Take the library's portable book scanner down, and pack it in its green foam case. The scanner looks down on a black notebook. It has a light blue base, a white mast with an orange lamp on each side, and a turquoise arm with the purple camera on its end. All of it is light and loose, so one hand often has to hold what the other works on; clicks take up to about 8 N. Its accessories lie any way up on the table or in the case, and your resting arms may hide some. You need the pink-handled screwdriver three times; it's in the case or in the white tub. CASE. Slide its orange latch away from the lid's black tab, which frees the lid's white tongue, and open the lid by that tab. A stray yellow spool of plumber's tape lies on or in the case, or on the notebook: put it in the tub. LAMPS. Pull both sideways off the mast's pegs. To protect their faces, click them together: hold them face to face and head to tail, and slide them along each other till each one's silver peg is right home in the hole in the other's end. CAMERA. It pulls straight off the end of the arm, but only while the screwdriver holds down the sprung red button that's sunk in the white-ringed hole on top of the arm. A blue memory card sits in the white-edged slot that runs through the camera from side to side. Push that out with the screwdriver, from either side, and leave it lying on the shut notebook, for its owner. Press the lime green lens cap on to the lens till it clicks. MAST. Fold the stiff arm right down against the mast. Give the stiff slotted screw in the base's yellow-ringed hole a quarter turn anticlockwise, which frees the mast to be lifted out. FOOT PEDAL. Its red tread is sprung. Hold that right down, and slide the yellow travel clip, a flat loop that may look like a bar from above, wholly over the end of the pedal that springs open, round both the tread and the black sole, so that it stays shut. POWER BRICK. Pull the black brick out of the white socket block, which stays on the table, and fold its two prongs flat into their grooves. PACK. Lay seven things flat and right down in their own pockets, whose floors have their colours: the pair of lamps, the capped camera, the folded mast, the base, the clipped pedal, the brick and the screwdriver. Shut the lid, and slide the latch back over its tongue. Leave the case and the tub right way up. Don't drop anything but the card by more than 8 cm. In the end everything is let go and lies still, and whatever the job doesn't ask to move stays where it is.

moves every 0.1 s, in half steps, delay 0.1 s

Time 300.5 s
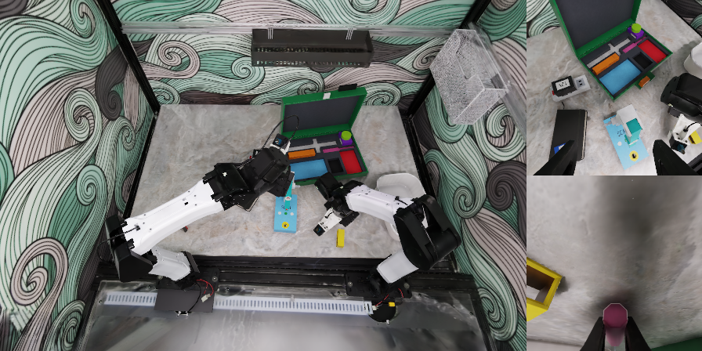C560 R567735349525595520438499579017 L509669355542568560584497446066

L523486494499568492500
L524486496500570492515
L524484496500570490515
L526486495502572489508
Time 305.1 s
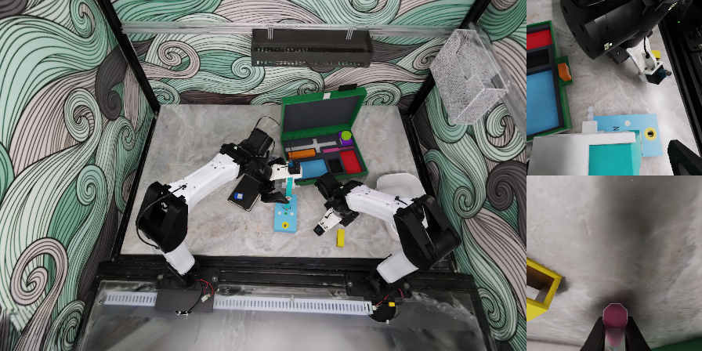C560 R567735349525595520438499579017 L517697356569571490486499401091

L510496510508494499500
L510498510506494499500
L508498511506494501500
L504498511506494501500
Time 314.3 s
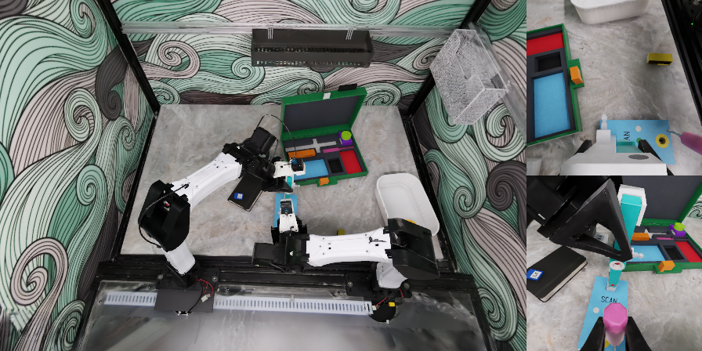C560 R516701337506539592599489498017 L520697359570571495490503401039

R500482500520512519490
R498486500519506513490
R496492501516502509490
R494496501516500507490
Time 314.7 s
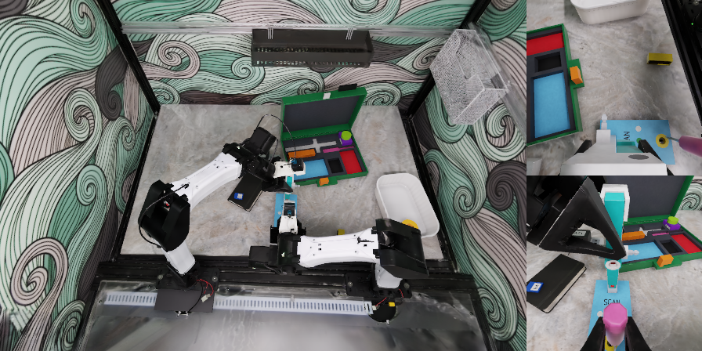C560 R516702337510537593600497491017 L520697359570571495490503401039

R494494499515500505490
R492490500515500505490
R492486500515500505490
R492484500513500506490
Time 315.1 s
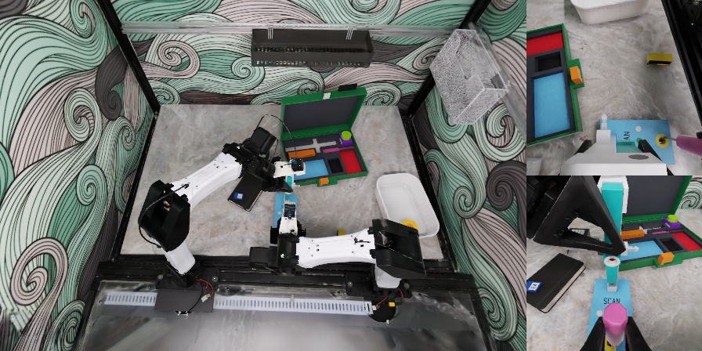C560 R516703337510536593600498490017 L520697359570571495490503401039

R492482500513498506490
R492482500513498504490
R494484501513498504490
R496488503509500502490
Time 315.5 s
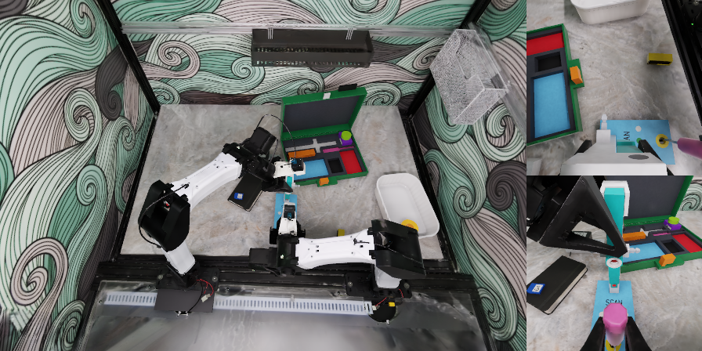C560 R515702337509534594600499491017 L520697359570571495490503401039

R498494502
hold
hold
hold
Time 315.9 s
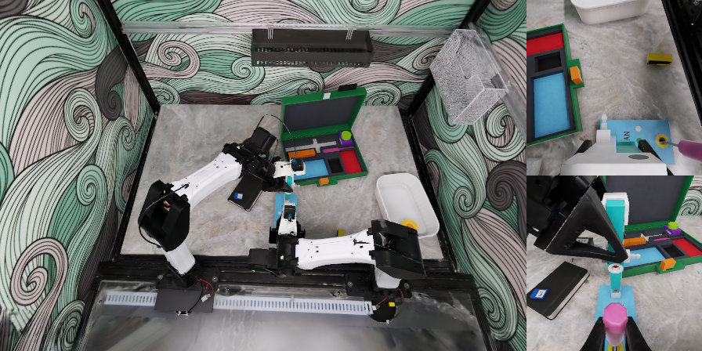C560 R515701337509531595600501491017 L520697359570571495490503401039

hold
R500504502
R501504506496502499490
R503506506
R503508507
R503510506
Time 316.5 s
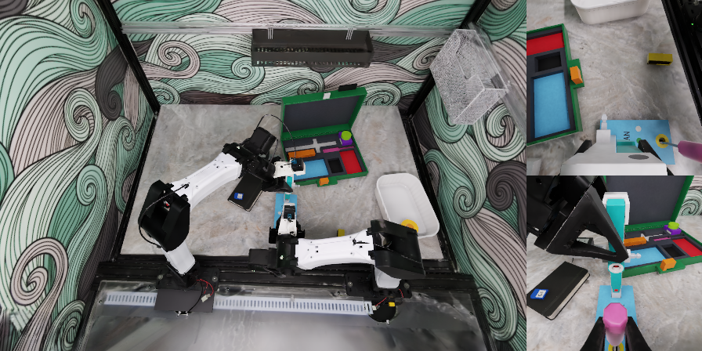C560 R515701337509530595600501491017 L520697359570571495490503401039

R503512506
R503516504
R505518503
R505518503
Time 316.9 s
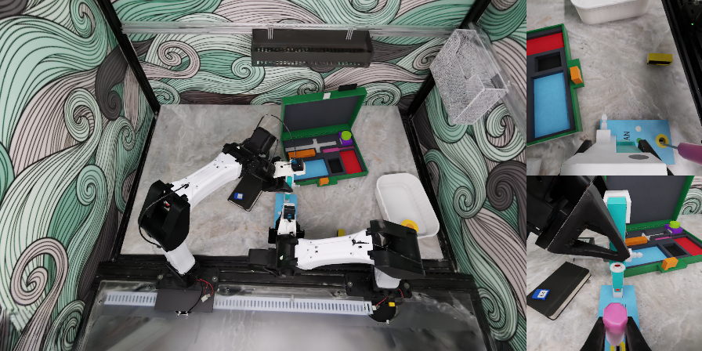C560 R514702337508530595600502491017 L520697359570571495490503401039

R507518503
R507514503
R507512503
R505510503
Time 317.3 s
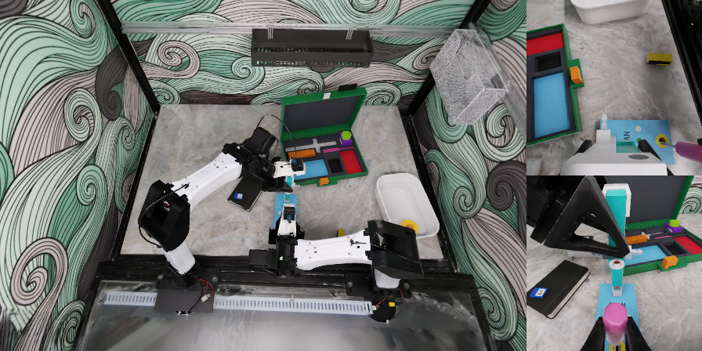C560 R515703337508530595600502491017 L520697359570571495490503401039

R505508503
R505508505
R505508503
R505508503
R502506502
hold
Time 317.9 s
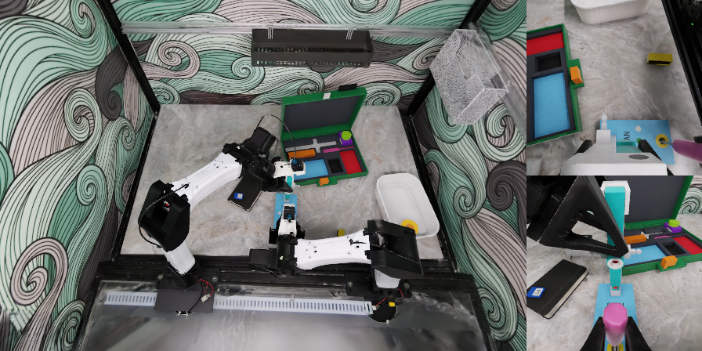C560 R515704338509531595600500490018 L520697359570571495490503401039

hold
hold
hold
hold
